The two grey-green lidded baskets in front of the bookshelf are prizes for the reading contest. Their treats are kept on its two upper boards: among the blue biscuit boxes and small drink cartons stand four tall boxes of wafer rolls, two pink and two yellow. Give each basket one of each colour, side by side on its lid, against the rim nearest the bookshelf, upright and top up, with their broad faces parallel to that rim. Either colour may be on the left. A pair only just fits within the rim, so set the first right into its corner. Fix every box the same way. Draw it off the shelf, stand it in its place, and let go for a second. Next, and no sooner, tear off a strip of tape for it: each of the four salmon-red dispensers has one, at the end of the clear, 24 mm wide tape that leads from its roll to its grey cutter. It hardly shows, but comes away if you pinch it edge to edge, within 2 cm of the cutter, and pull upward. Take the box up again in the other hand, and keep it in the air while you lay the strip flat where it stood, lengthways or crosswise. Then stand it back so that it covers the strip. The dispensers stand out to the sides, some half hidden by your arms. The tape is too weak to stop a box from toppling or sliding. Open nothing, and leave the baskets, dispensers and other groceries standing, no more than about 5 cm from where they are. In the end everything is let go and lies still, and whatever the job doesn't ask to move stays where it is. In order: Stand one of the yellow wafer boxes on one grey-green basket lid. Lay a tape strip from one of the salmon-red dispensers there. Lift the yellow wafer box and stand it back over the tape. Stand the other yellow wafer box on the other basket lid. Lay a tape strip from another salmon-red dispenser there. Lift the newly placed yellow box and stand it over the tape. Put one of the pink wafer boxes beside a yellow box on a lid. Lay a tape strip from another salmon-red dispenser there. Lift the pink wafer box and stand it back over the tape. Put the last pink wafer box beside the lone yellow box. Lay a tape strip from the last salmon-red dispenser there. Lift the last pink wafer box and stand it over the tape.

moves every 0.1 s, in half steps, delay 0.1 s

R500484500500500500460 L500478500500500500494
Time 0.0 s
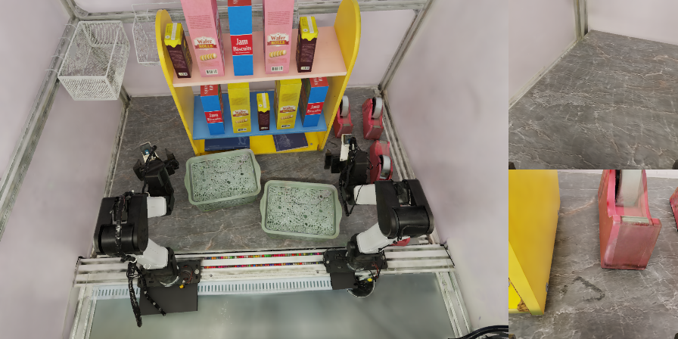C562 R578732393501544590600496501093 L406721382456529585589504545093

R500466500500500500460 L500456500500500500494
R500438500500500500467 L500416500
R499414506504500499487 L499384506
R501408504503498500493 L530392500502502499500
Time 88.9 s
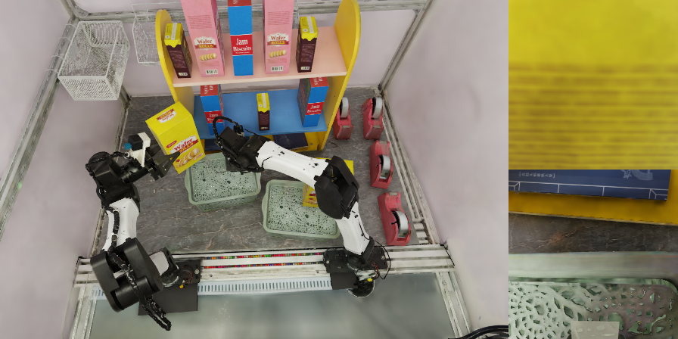C562 R482725374479590538597517515023 L440679363576502565565501424057

R498496501500500503509
hold
L500500500500500500490
hold
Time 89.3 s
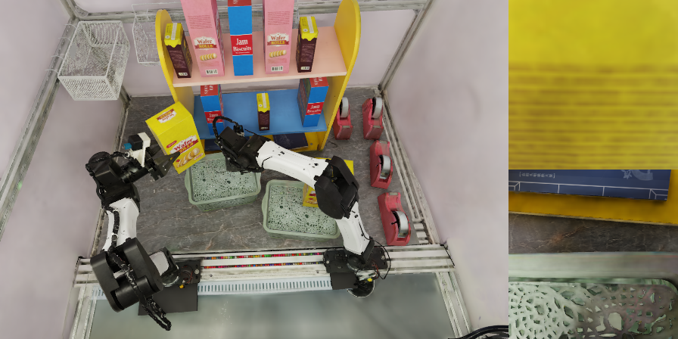C562 R482725374479590538597517515032 L440679363576502565565501424057

hold
R497496500
hold
R497498500 L500500500500500500504
hold
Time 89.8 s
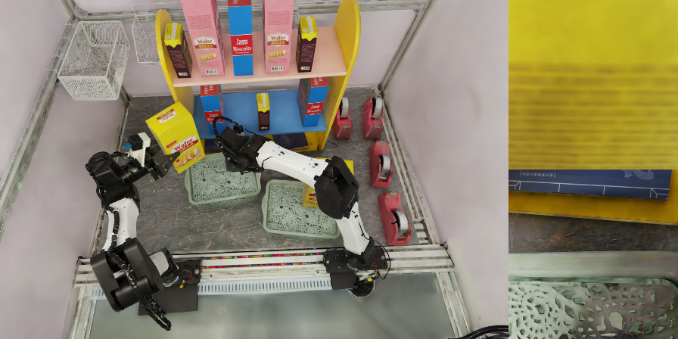C562 R481725374478590537597517515032 L440679363576502565565501424057

L500500500500500500490
hold
hold
L500500500500500500504
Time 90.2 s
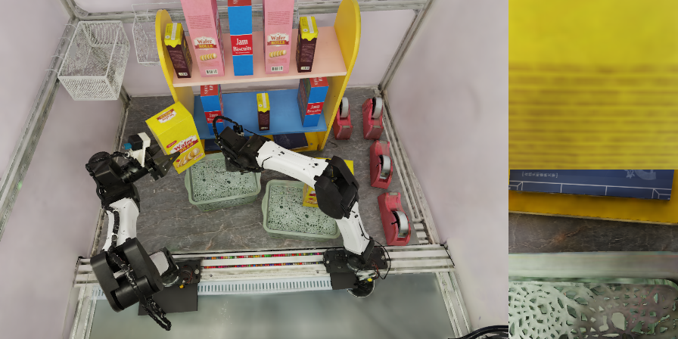C562 R481725374478590537597518515032 L440679363576502565565501424057

hold
L500500500500500500490
hold
R502484499
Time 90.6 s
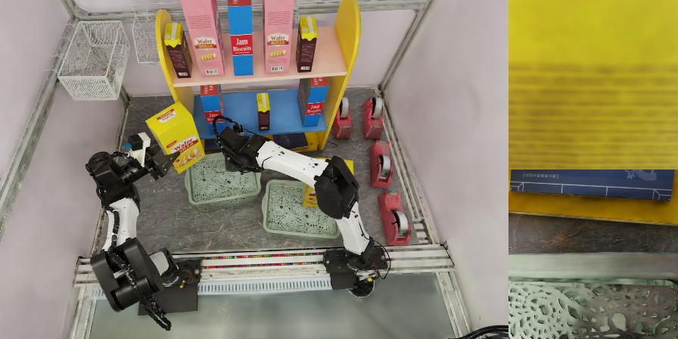C562 R481725374477590537597518515032 L440679363576502565565501424057

R502472499 L500500500500500500504
R502442499
R503418498 L500500500500500500490
R508438497
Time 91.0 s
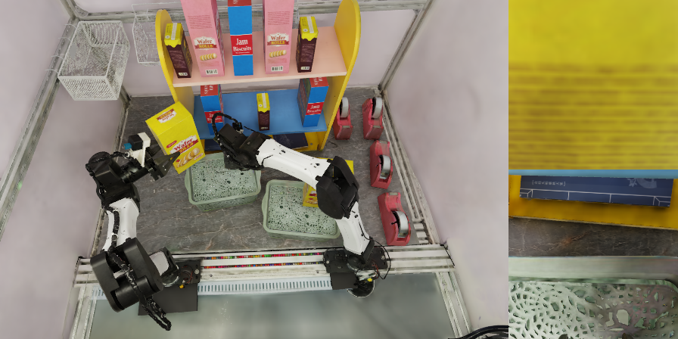C562 R479717375475589539597520516032 L440679363576502565565501424057

R525446490501490494500
R541452482502480489500 L500500500500500500504
R543440481503474490500
R551422482510466493500 L500500500500500500490
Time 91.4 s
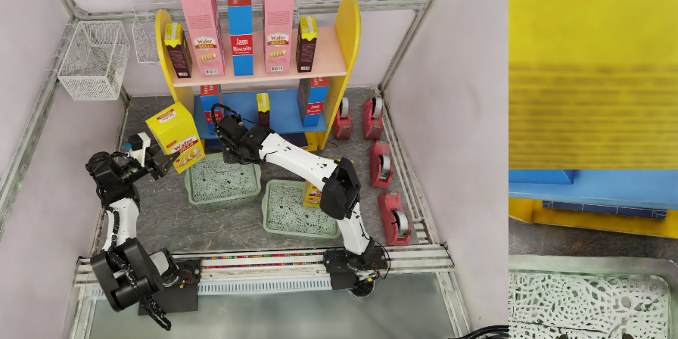C562 R481708374473588539596520521032 L440679363576502565565501424057

R557420483513458493500
R545442484511464495500
R548452480511458492500 L518502504500508500504
R550460476511452492500 L537504507500516500500
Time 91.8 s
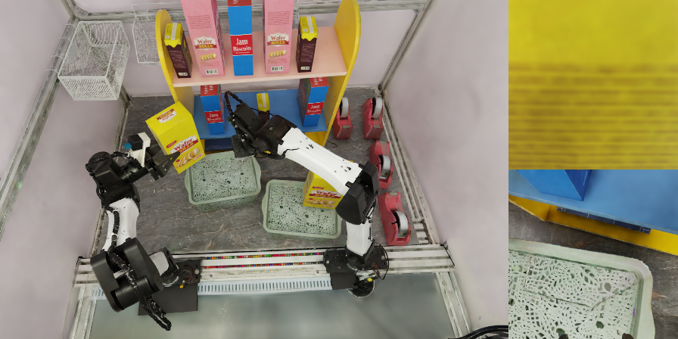C562 R488694372465584540590519540032 L440679363577502564564501423057

R554462473513448491500 L564508513500526500490
R556450474515446494500 L582510522500536500490
R538460477514456495500 L564504520502528503490
R535468477514456495500 L565498522507528503504
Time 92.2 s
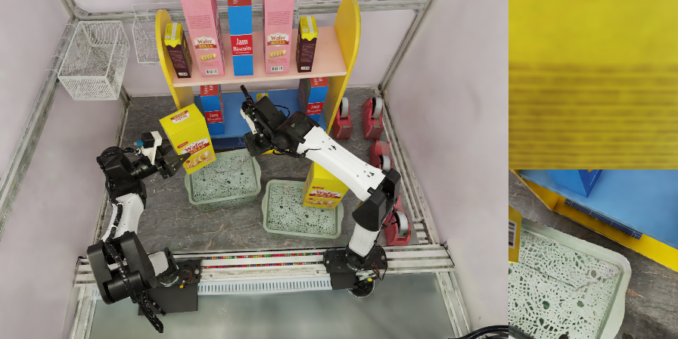C562 R496685370457581539580515558032 L451682365586503552552497414057

R537476473513456493500 L571498520510530503500
R537484476510460493500 L570502518507530503490
R538474475512460496500 L573508519507532503490
R537470473513456498500 L575510518510532503490
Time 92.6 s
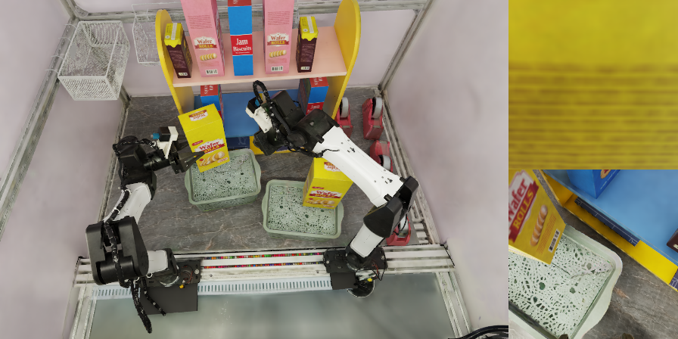C562 R502679368451579537569510571032 L462684367592503539539497408057

R534476473512458496500 L575512515508532501504
R538472470513454498500 L571526510508530501500
R538472467513454498500 L563532509510528500490
R532480469510458497500 L549526506510522500490
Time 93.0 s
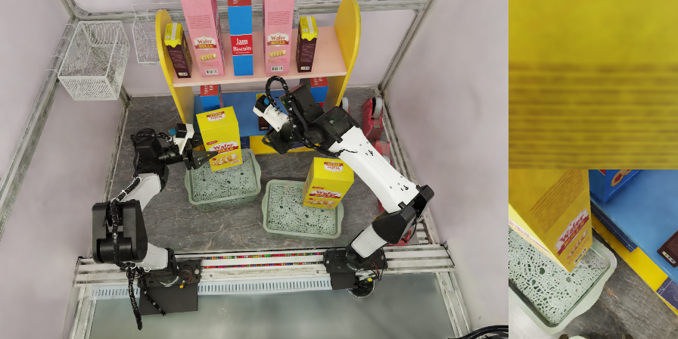C562 R508673366444576534556504582032 L472690369597504526526496404057

R529480469512460499500 L534524503510516500490
R524480468512462499500 L522518499513510501504
R517484473507468500500 L516514498512508499500
R509492479504478499500 L515524497507508500490
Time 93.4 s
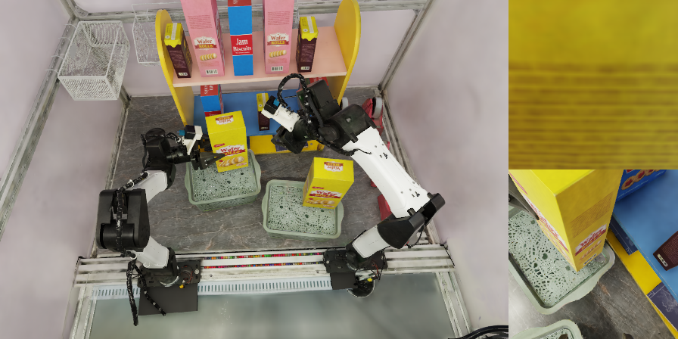C562 R512670364440574531546500589032 L474692370597503524524499403057

R500496483503484500500 L514530495503508500490
R498498487500488500500 L513532493500508500490
R499496488500490500500 L513532493500506500490
R500498490498492501500 L513526493502506499490
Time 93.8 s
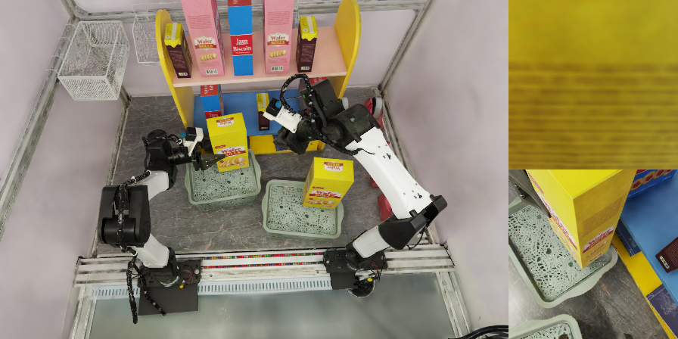C562 R512670362439574528541499591032 L474695370597503524524500403057

R500496493 L513524493502506499490
R499498496 L515524497500506500490
L515528497498506501490
L515526497498506501490
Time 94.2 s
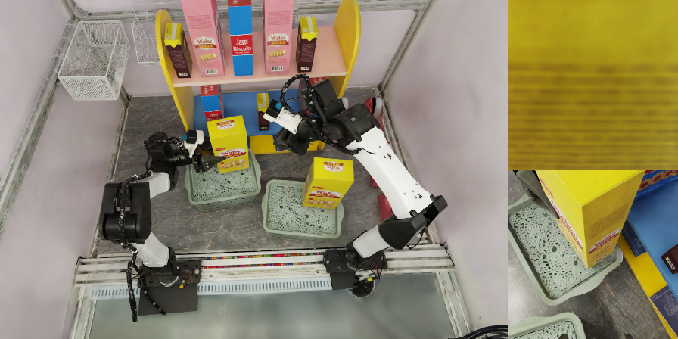C562 R512670361438574526539500592032 L475697370597502523523501403057

L512522496498506501490
L512518496
L511516495
L511516495
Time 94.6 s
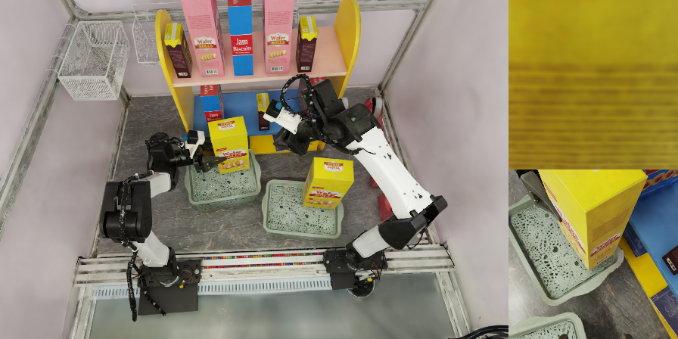C562 R512670361438574526539500592032 L475697370597503523523501403057

L511516495
L511514495
L506508495
L505506496
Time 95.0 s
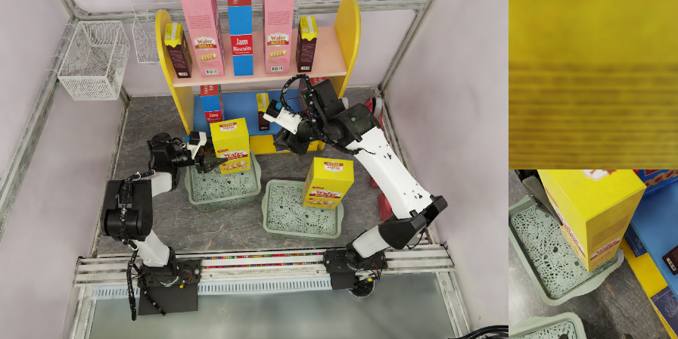C562 R512670361438574526539500592032 L476699370598503522522501402057

L503504498
L503504498
L502504499
L502504499
L502504499
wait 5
L504502502
L507500507
L511500512500500500490
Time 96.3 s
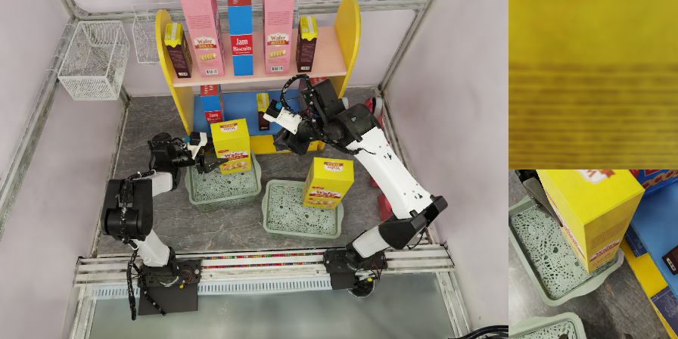C562 R512670361438574526539500592032 L477699369598503520520502402057

L513498515
L510498517
L505498516
L502500516500492500490
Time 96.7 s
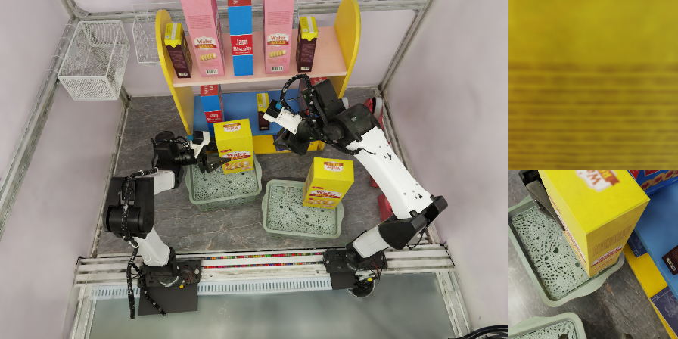C562 R512670361438574526539500592032 L479699370598502518518502402057

L499498516500492500490
L498498514500492500490
L498498514501492502490
L498498514501492502490
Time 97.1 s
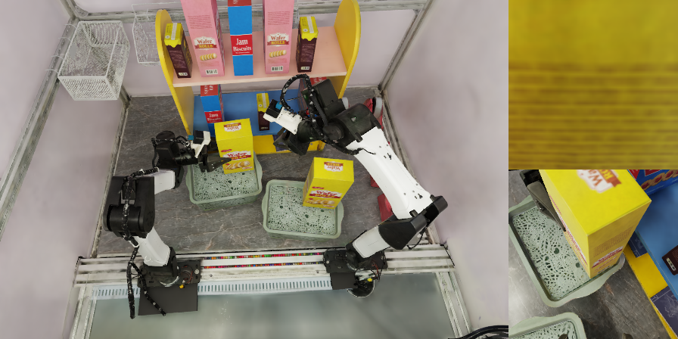C562 R512670361438574526539500592032 L479699370598502518518502402057

L499498513500494500490
L498498511500494500490
L498498511501494502490
L497498510503494500504
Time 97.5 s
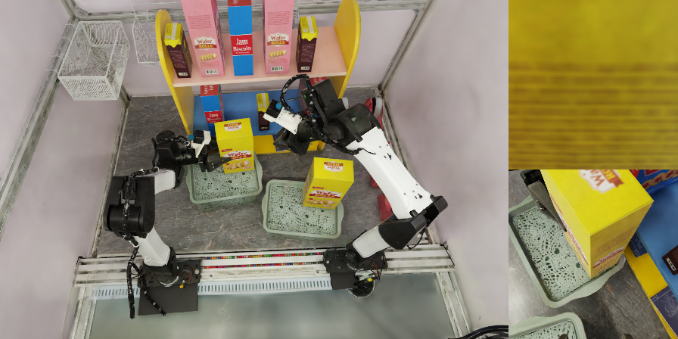C562 R512670361438574526539500592032 L479699370598503518518501402057

L497500510503494500490
L496500508503496500493
L495500506503496500493
L496500505503496500493
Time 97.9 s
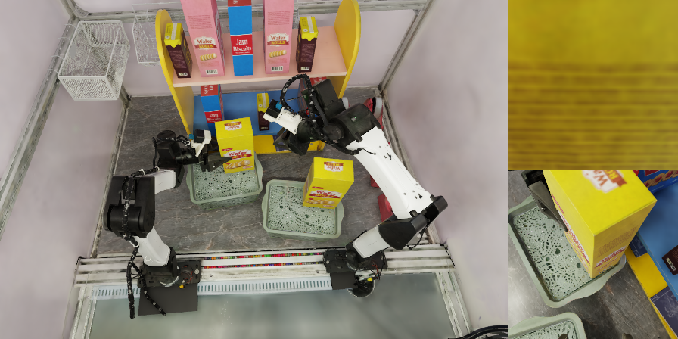C562 R512670361438574526539500592032 L479699371598503519519501402057

L496500505
L496500505
L497500502
hold
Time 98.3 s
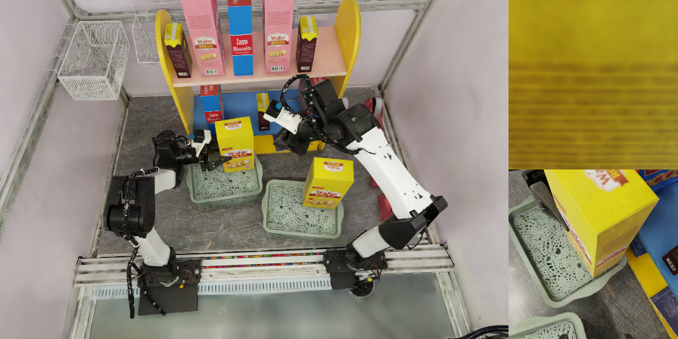C562 R512670361438574526539500592032 L479699371598503520520501402057

R501500502502500499540 L498500501502500499531
R501500502502500499540 L499500498502500499531
R500500500500500500536 L499498496500502500519
R500500500500500500516 L501490484502508499500
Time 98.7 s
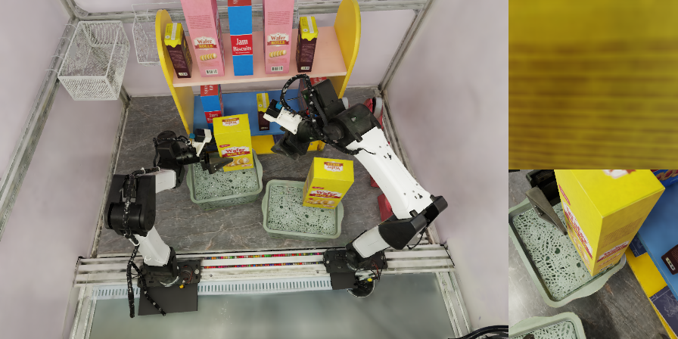C562 R512670362438574527539500592078 L479700374597504524524501403087

R500500500500500500508 L503488483502510499500
L503488483502510499500
L503488483502508499500
L502490489502506499500
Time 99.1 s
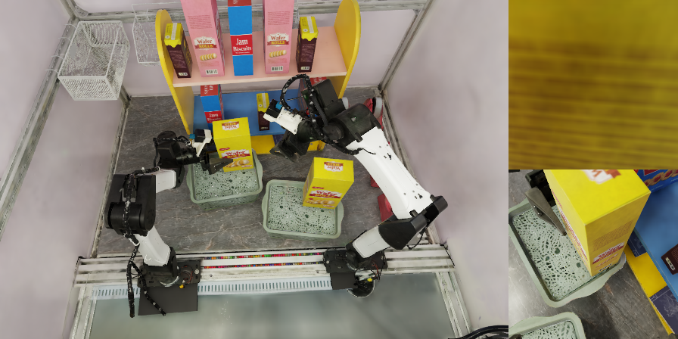C562 R512670362438574527539500592086 L479700373597503522522501402087

R498492501503504500500 L501490492
R498484504505508504500 L501494494
R496472508509516506500 L485494496
R497460512511524509500 L468496496
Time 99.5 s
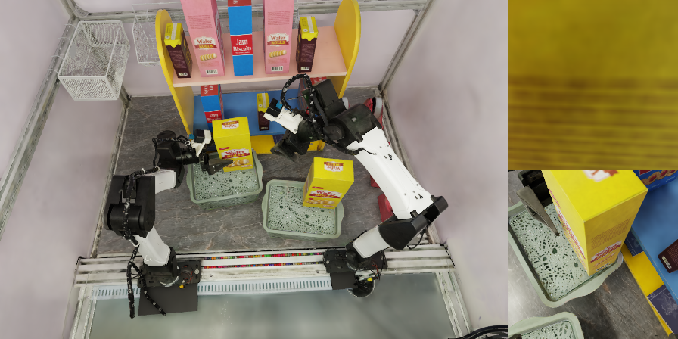C562 R513668363439573531544498590086 L479699371598502520520502402087

R493452515513528511500 L455498496
R492448520514532512500 L451500494
R495448524515536511500 L451502491
R496448525515538511500 L449502488
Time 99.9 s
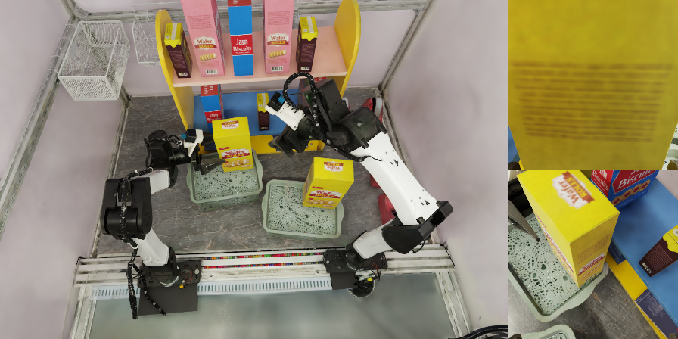C562 R512661364441567545556494583086 L471697371598502521521502402087

R499448526517540513500 L458494476500498503500
R500446527518540514500 L468484466
R502446526518540514500 L484472450499498506500
R501442529518540514500 L489472444496498505500
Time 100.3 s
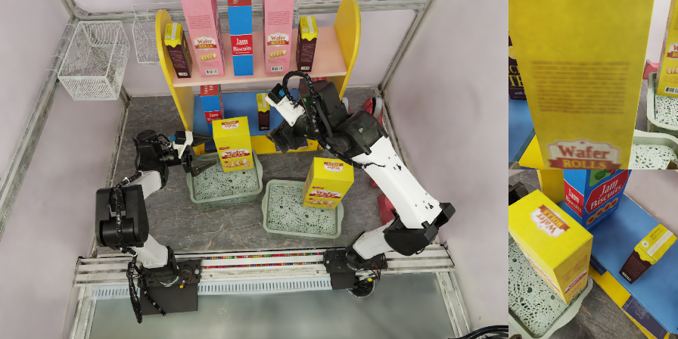C562 R512655367446562557567491574086 L466693367597503522522505403087

R501442529519540516500 L494472438492498506500
R501446529519542516500 L499474434489498505500
R500458530517540513500 L507472431487498507500
R500460530517540513500 L511466433489500508500
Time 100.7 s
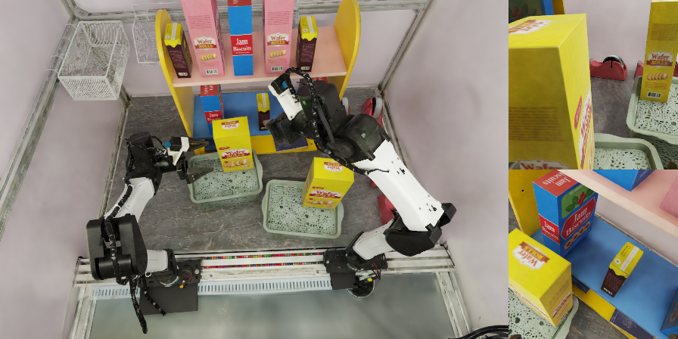C562 R512645369454551573580489559086 L467685354597506522522507403087

R500472530513532511500 L509476454490498507500
R498478528511530509500 L511474457490500510500
R497478527511530509500 L515476449488500511500
R492476523511526509500 L518470450491500511500
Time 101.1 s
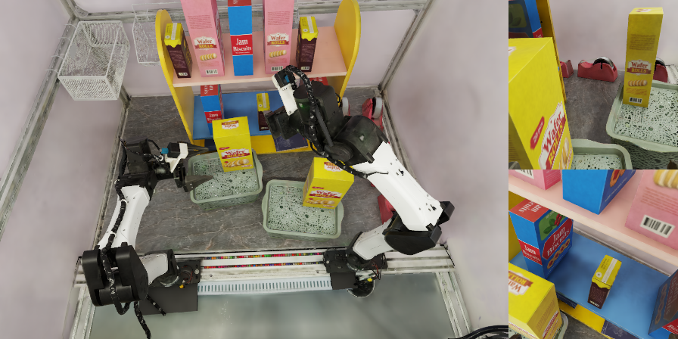C562 R513641371461545580587489548086 L468679347597510522522506403087

R494476522513526511500 L521464440493502515500
R496476522513528511500 L521462440492502516500
R495476521511528509500 L521462440490504517500
R494474522514528509500 L522464435489504518500
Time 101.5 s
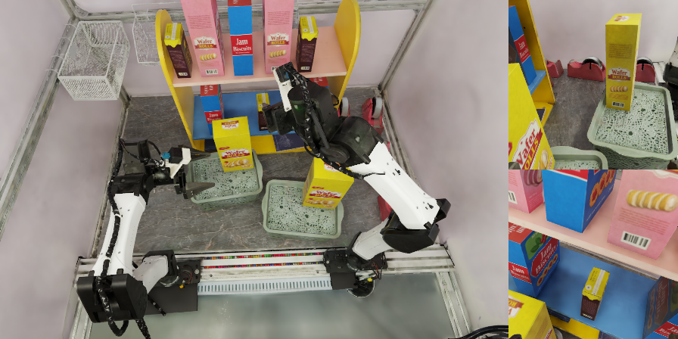C562 R513636373468539586592491538086 L472671337597515520518509402087

R495476521514528509500 L519466431489504518500
R497478520513528508500 L518468433489504518500
R497476520513528511500 L518466433487504519500
R494476519513528511500 L516466434487506519500
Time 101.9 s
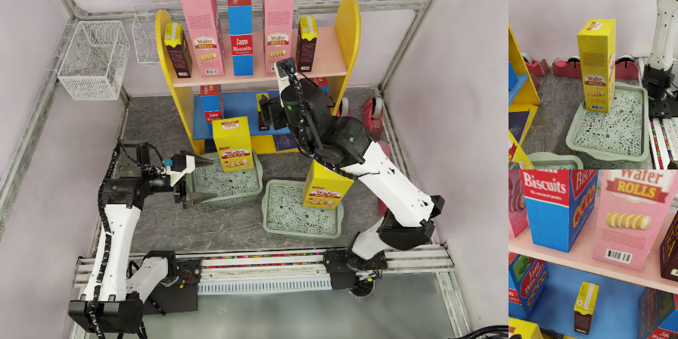C562 R513631375478531592596493526086 L476662324596523514512509401087

R496480518513528511500 L515466435485504521500
R495482516513526508500 L511468437485504521500
R496484515510524507500 L508474443487502519500
R495486514510522507500 L505478452486502518500
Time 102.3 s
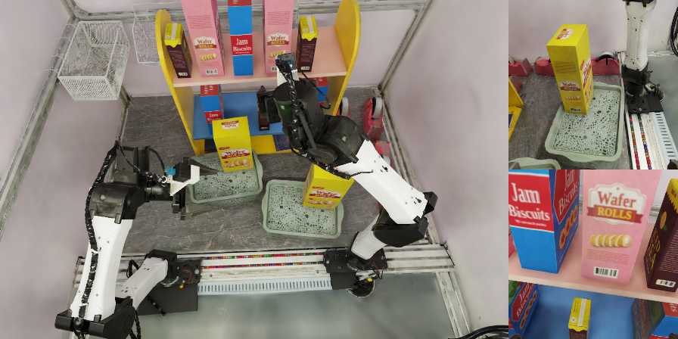C562 R514628376485526595598495517086 L478655313595529509506510401087

R495488511509518506500 L503486463486500518500
R494496509508514504500 L501492477488498514500
R491498509505512504500 L501496484487496512500
R489500508505512504500 L500500490488496511500
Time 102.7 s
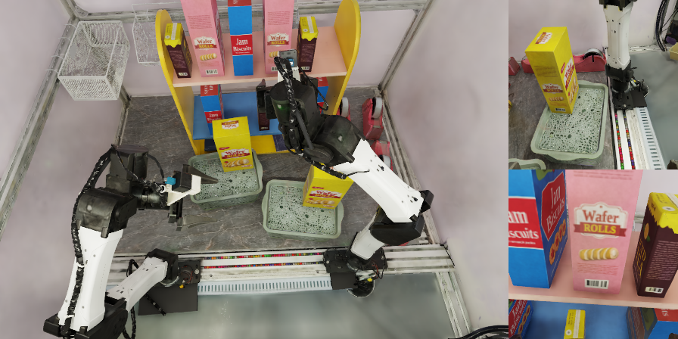C562 R515625377491521597599497510086 L479651307594534507504509400087

R486504508504510502500 L500494490490498510500
R487504507503510500500 L501492492493498510500
R487504507503508500500 L503494493493498507500
R487504507503508500500 L502496496491498509500
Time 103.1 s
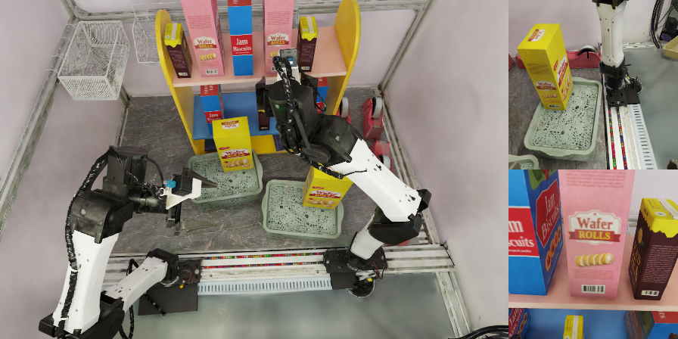C562 R515624377494520598600498507086 L479649303593537505502508400087

R487506507501508502500 L502498499491498509500
R486506505501506502500 L503496500493498507500
R486508505 L504500505493498507500
R486512505 L503504510492496506500
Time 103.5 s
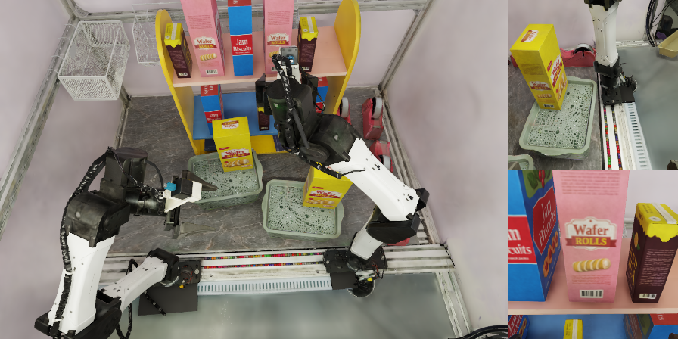C562 R515623377495519598600499505086 L479648301592539504501507400087

R486512505 L502504513494496505500
R486512505 L502504513495496504500
R488512504 L502504513495496504500
R490508503 L503502510495496504500
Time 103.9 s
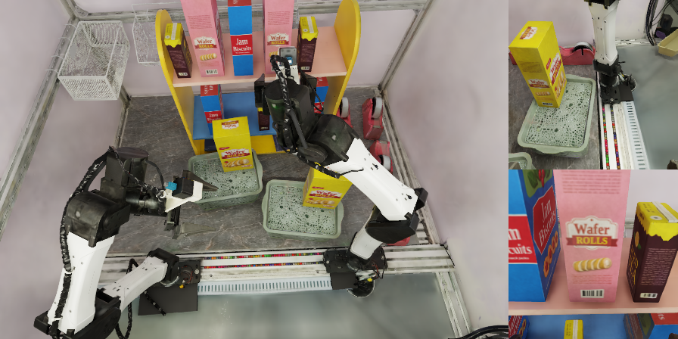C562 R514624378496519598600499504086 L479649302592540504502506400087

R496506501 L500502507
L501500502
hold
hold
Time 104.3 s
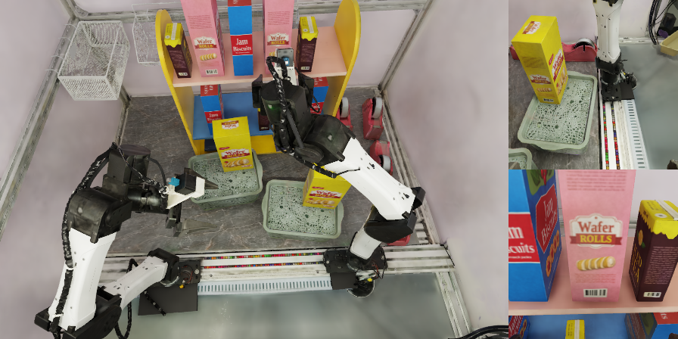C562 R513624378497518598600499503086 L479649303591541505503504400087

hold
hold
hold
hold
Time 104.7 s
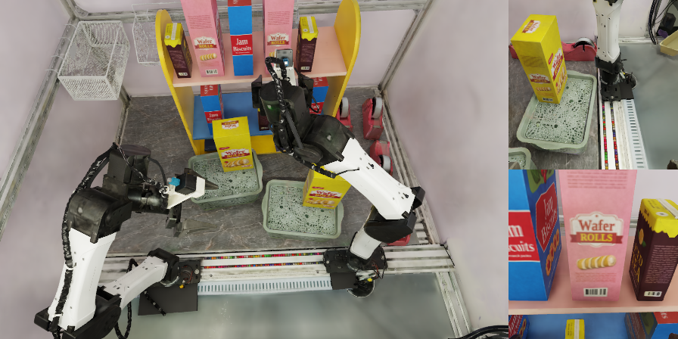C562 R513625378497519598600499503086 L479649303591541504503503400087

hold
hold
hold
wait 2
R501496512504500499500
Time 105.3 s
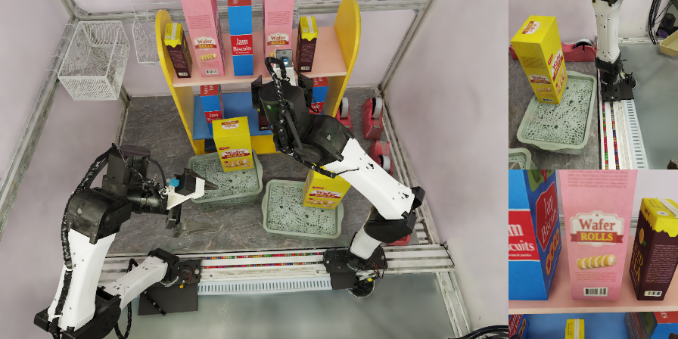C562 R513625378497519598600499503086 L479649303591541505503504400087

R502496523509500499500
R504492546517498500500
R507482561524496502500
R508468576531496505500
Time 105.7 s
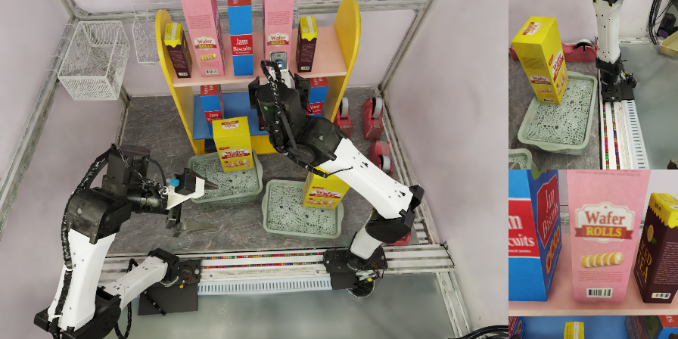C562 R513629385499515599600496502086 L479649303591541505503504400087

R503458582533492508500
R497454571527490507500
R491460563519490506500
R482474553512490503500
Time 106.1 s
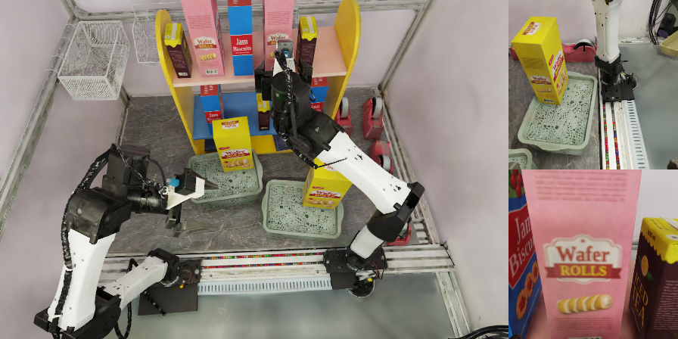C562 R516626395499504600600499501086 L479649303591541505503504400087

R479482550507490500500
R485486548506492498500
R491482546504494499500
R491482536504494499500
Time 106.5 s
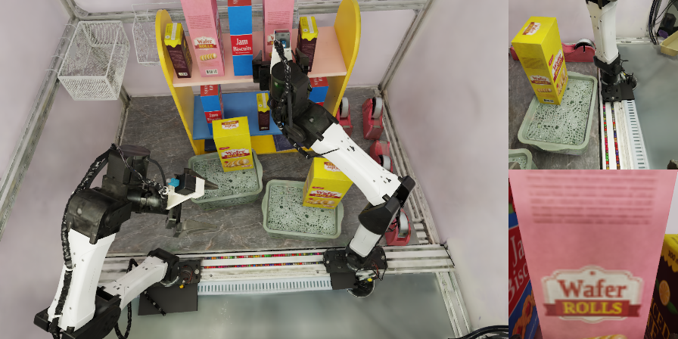C562 R514625403497503600600500503086 L479649303591541505503504400087

R491486531504494499500
R493492527503494498500
R494492529
R494492529
